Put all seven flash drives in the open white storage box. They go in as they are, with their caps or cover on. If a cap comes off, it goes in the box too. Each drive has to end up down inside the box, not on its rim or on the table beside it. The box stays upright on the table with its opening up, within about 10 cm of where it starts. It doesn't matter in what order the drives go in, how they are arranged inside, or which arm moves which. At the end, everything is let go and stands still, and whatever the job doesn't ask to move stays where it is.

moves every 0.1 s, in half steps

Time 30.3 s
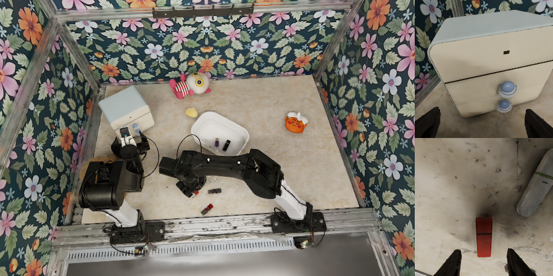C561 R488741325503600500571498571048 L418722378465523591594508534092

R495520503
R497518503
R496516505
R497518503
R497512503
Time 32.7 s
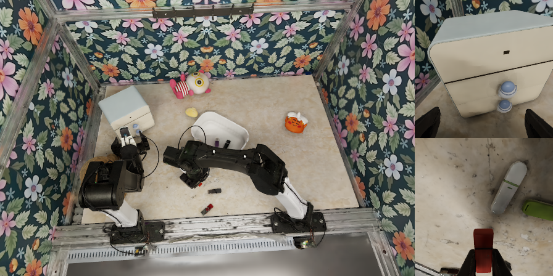C561 R491736331503600499565499576016 L418722378465523591594508534092

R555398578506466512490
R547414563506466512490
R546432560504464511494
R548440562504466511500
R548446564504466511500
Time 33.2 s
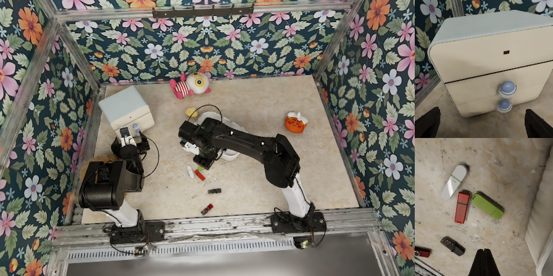C561 R503726348499600500551501586000 L418722378465523591594508534092

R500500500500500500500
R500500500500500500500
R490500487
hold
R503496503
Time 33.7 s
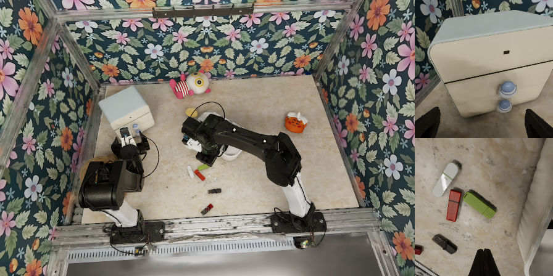C561 R504726349499600500549501587000 L418722378465523591594508534092

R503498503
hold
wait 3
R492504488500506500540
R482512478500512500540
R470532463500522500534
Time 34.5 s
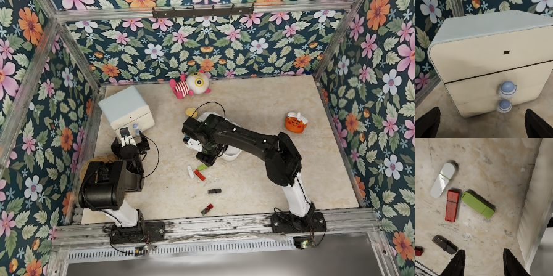C561 R504726349500600499553501585041 L418722378465523591594508534092

R460550450501528498509
R458556451500528497505
R462556462501530498500
R469550475503532500500
R475542483504530501500
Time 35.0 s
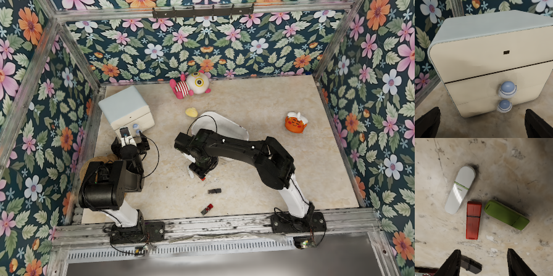C561 R499736341502600498565500576048 L418722378465523591594508534092

R478532485503522503500
R482526488502518501500
R485524490503516500500
R488524493503510500500
R491524492503506500500
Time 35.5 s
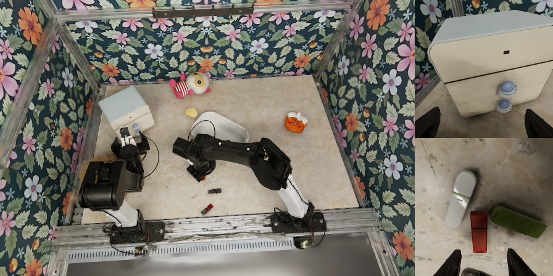C561 R497741339501600498572500569048 L418722378465523591594508534092

R494522495
R494522495
R494522495
R495518496
R495516496
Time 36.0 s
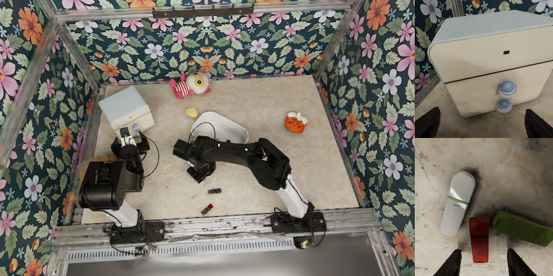C561 R497743339501600499573500568048 L418722378465523591594508534092

R495510496
R495508496
R497508495
R497508495
R498506496
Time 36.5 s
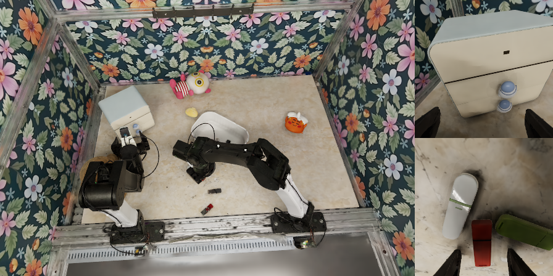C561 R496744339501600499573500568048 L418722378465523591594508534092

R500504497
hold
hold
hold
hold
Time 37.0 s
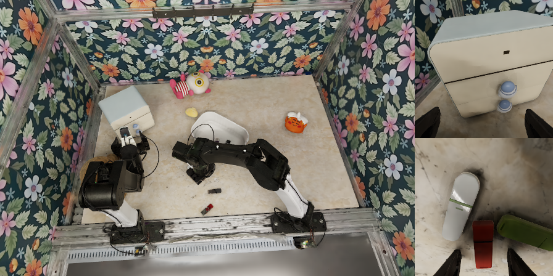C561 R496745338501600500573499568048 L418722378465523591594508534092

hold
R500500500500500500460
R500500500500500500460
R500500500500500500471
R500500500500500500485
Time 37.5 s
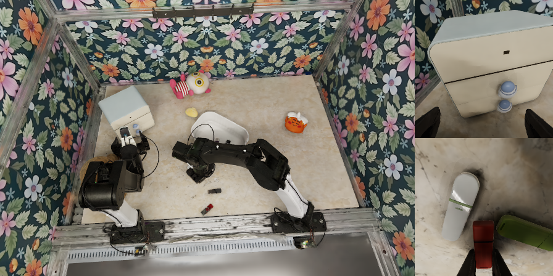C561 R496745338501600500573499568016 L418722378465523591594508534092

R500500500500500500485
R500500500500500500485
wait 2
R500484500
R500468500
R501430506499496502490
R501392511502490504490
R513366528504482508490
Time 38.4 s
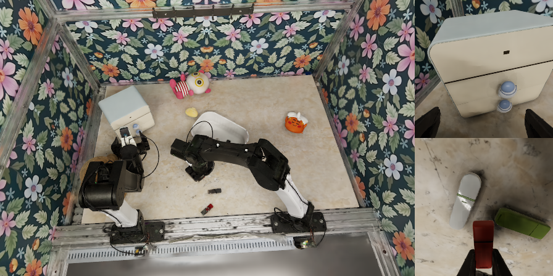C561 R495739339502600499572499570016 L418722378465523591594508534092

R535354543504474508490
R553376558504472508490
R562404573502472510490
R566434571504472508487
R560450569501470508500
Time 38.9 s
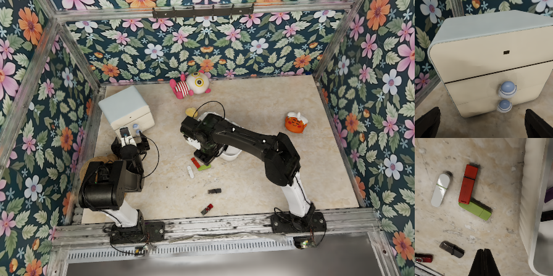C561 R503725350500600501564499577000 L418722378465523591594508534092

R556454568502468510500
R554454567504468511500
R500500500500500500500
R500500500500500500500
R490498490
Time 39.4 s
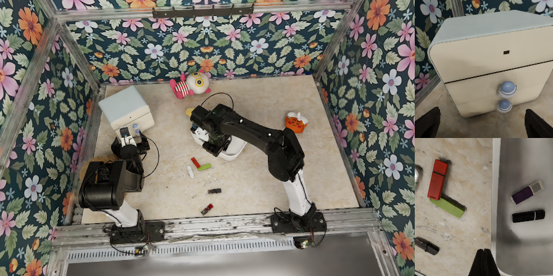C561 R510724359501600501557498582000 L418722378465523591594508534092

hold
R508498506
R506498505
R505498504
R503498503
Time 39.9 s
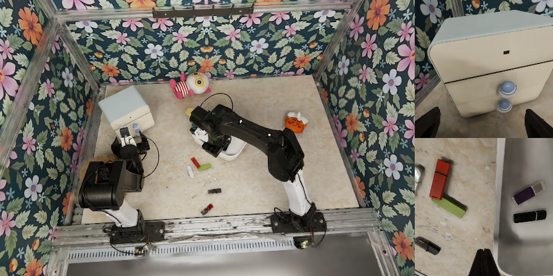C561 R511724359501600501557498582000 L418722378465523591594508534092

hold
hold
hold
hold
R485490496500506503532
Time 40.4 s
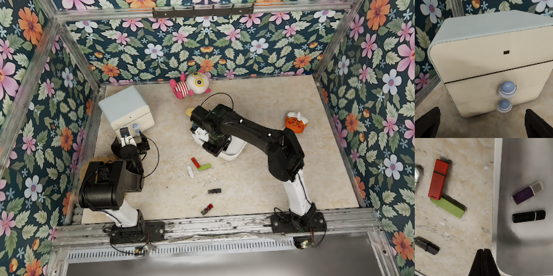C561 R511724359501600501557499582005 L418722378465523591594508534092

R475484493502512504532
R448484489505522507522
R423490484507530508500
R421496480505528507500
R427518480505532507500
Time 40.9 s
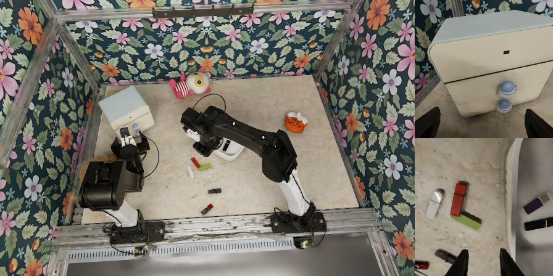C561 R502723358497600504565499576032 L418722378465523591594508534092

R442530486506534505500
R447534493508534506500
R451528497508526506500
R460526501508524506500
R468524505511522506500
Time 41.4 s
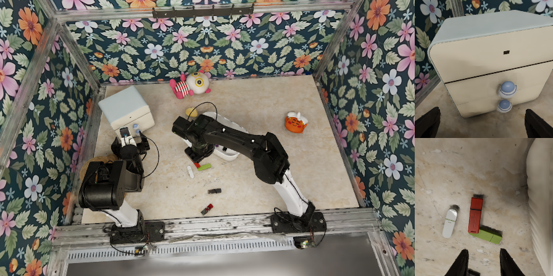C561 R493729354496600504576501565032 L418722378465523591594508534092

R474524507511520506500
R479526504510518503500
R482524503509516502500
R482522503509514502500
R486518504507510501500
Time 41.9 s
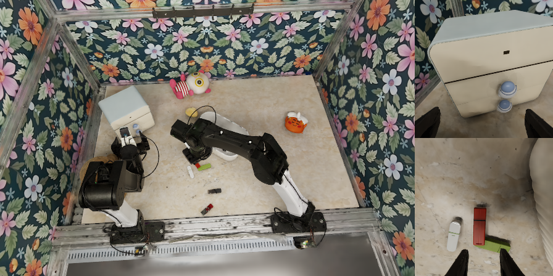C561 R491733354494600507581501558032 L418722378465523591594508534092

R488520503507510501500
R490520502507512501500
R492518501507510501500
R492514501507508501500
R490506502507504501500
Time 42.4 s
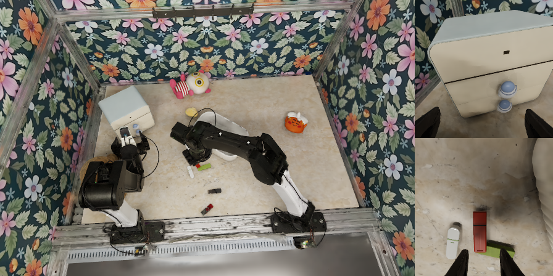C561 R491736354494600507584501554032 L418722378465523591594508534092

R490504502507504501500
R492502504507502501500
R493502502506502499500
R494502501
hold
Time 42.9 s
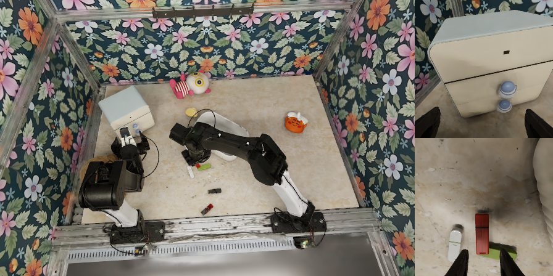C561 R490736354493599509584501554032 L418722378465523591594508534092

hold
hold
hold
hold
hold
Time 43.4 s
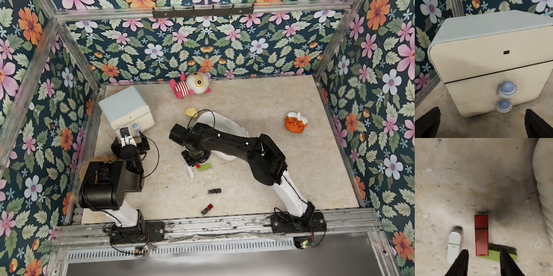C561 R490736354494599510585499553032 L418722378465523591594508534092

R499496502
R499496502
R497508500
R496520502
R494530501
R498536499
R501536496
R501530496
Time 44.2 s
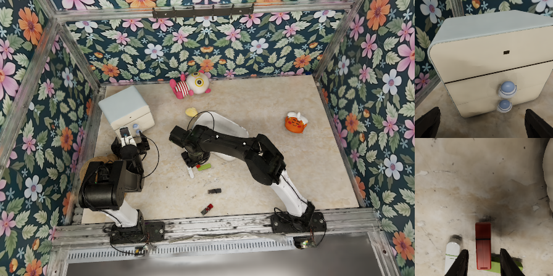C561 R489740355494599511585500553032 L418722378465523591594508534092

R500526497
R501522496
R501524496
R502526494
R502522494
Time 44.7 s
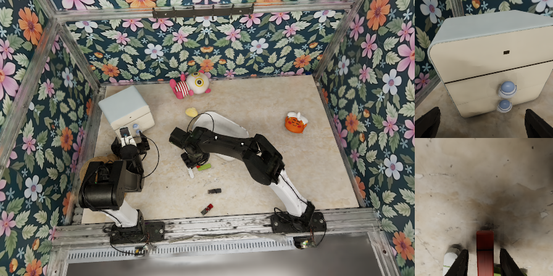C561 R488744355493599511585500553032 L418722378465523591594508534092

R505516494
R505510494
R505508494
R505508494
R505508494
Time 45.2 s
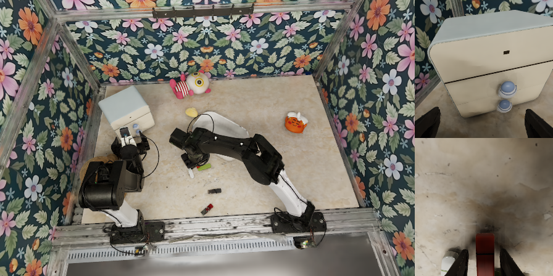C561 R488745355493599511585500553032 L418722378465523591594508534092

R505506494
R504504495
R503502497
R503504497500500500468
R503504497500500500468
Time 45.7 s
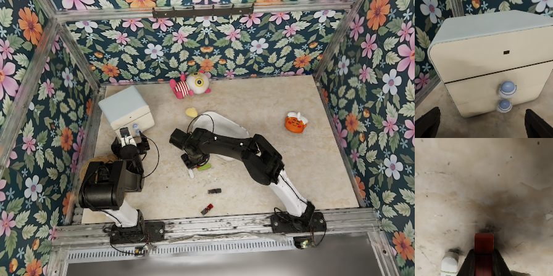C561 R488745355493599511585500553016 L418722378465523591594508534092

R504502495501500498485
R505504497500500497485
R505504497498500499485
R505504497
R505504497
R504488495
R505474497
R505436497498496499490
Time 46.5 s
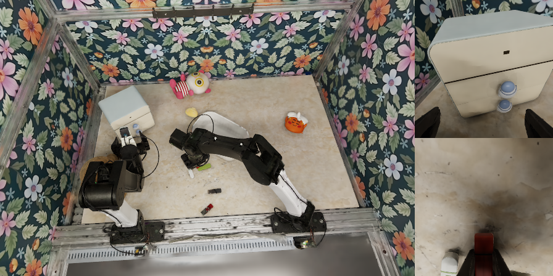C561 R488745355493599511585500553016 L418722378465523591594508534092

R503398497500492500490
R508364506500482503490
R516346513502474504490
R548370523500470503490
R571394534500472503490
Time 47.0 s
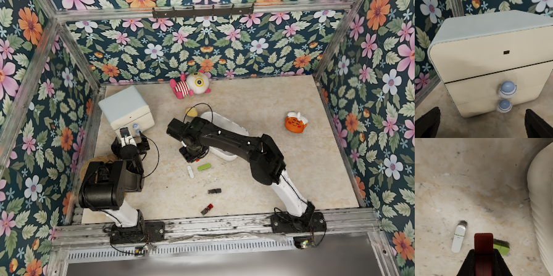C561 R490728356493599511578499562016 L418722378465523591594508534092

R584422542500474503490
R586442549500474503490
R579456545499470504490
R571458542499470507490
R564478539501468508490
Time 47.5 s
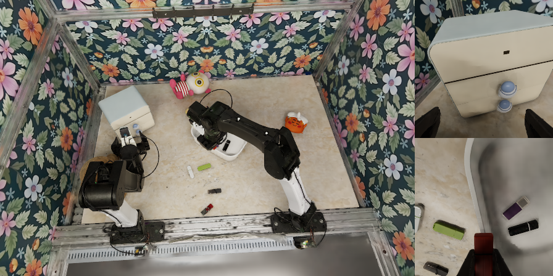C561 R507724367495600508571498571016 L418722378465523591594508534092

R557494538502468510490
R544504535504468511490
R531518535504468514490
R524520534507468516490
R516512531507470516490
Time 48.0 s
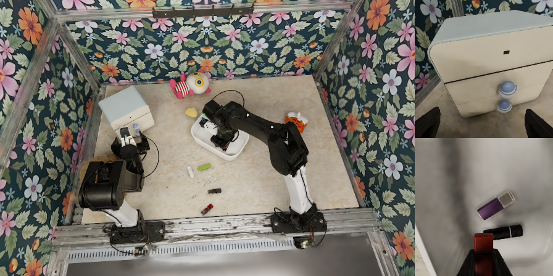C561 R519734371496600503559500581016 L418722378465523591594508534092

R506504528509472518490
R496496527509474518490
R495498522507476516490
R496496517507478513490
R496490515506484512490
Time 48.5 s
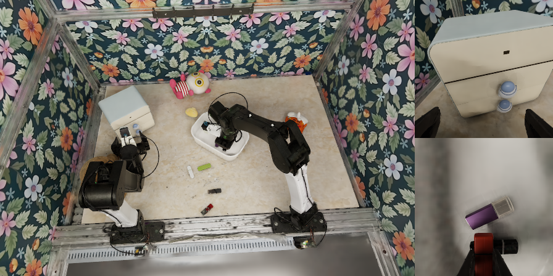C561 R521740374492600505549500587016 L418722378465523591594508534092

R496490512504486511490
R494490511504486511490
R495494509502486510490
R497498507501486508490
R497496507501488508490
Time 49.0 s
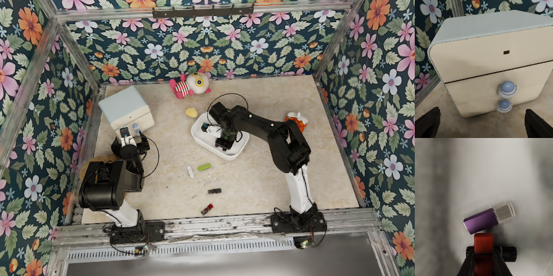C561 R520742375490599506542499591016 L418722378465523591594508534092

R498498506500488510490
R499500504498488509490
R499496504499492507490
R499496504498494506490
R499496504498496506490
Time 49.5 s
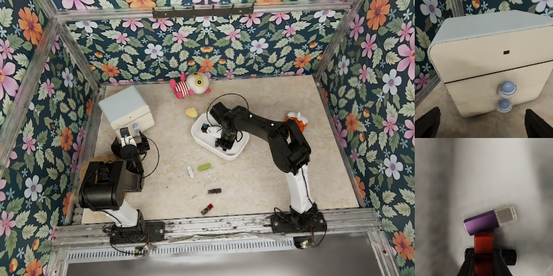C561 R520742375489599506538499592016 L418722378465523591594508534092

R499496504498496506490
R499496504498498506490
R497496503498498506490
R497496503
R497496503
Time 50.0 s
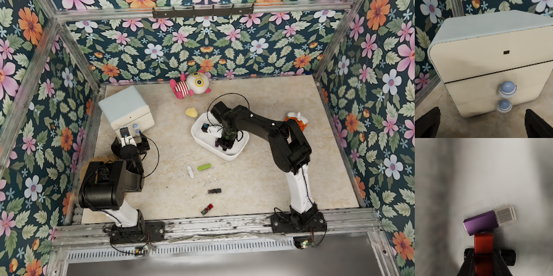C561 R520742376487599505537500593016 L418722378465523591594508534092

R499496502
hold
hold
hold
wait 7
R499498502500500500533
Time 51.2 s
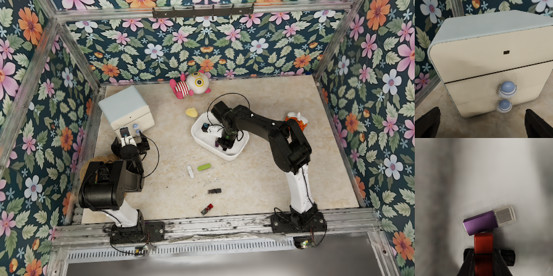C561 R520742376487599504537501593019 L418722378465523591594508534092

R499498502500500500533
R499498502500500500526
hold
hold
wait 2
R501486498
